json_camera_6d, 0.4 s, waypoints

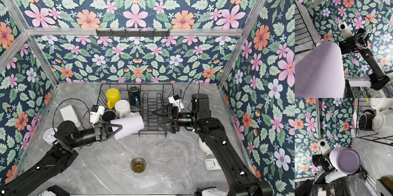R 43 88 726, -95 2 30, 25 58 77, 94. L -113 119 695, 95 -24 19, 11 -29 -95, 5. Camera 900, 1 -63 -78
{"right": {"position": [0.043, 0.088, 0.726], "rotation": [0.159, -0.813, 0.559, 0.252, 0.581, 0.774], "gripper": 0.094}, "left": {"position": [-0.113, 0.119, 0.695], "rotation": [-0.281, -0.926, 0.253, 0.111, -0.293, -0.950], "gripper": 0.005}}

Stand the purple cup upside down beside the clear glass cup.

{"right": {"position": [0.043, 0.088, 0.726], "rotation": [0.159, -0.812, 0.562, 0.253, 0.583, 0.772], "gripper": 0.095}, "left": {"position": [-0.113, 0.093, 0.701], "rotation": [-0.339, -0.921, 0.191, -0.071, -0.177, -0.982], "gripper": 0.000}}
